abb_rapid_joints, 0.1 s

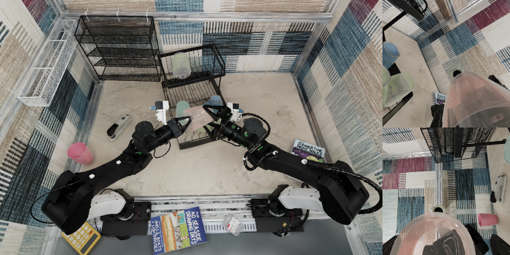R joints 40 70 32 41 -15 95, 280 -22 270, 58 81 4, -4 8 -100, 91. L joints -34 68 29 40 21 -59, 278 38 255, 56 -83 1, -43 -28 86, 7. Camera -156 28 920, 51 0 -86, -2 -100 -2
T_ROB_R: MoveAbsJ [39.6,69.6,31.5,40.8,-15.3,94.6], vmax, fine, tool0;
T_ROB_R: g_MoveTo 90.8;
T_ROB_L: MoveAbsJ [-34.4,67.6,28.7,40.3,21.3,-58.7], vmax, fine, tool0;
T_ROB_L: g_MoveTo 6.6;

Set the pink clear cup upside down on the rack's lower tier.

T_ROB_R: MoveAbsJ [39.9,70.5,33.0,42.4,-14.6,94.1], vmax, fine, tool0;
T_ROB_R: g_MoveTo 50.6;
T_ROB_L: MoveAbsJ [-34.2,67.7,28.7,40.7,21.7,-58.7], vmax, fine, tool0;
T_ROB_L: g_MoveTo 0.0;
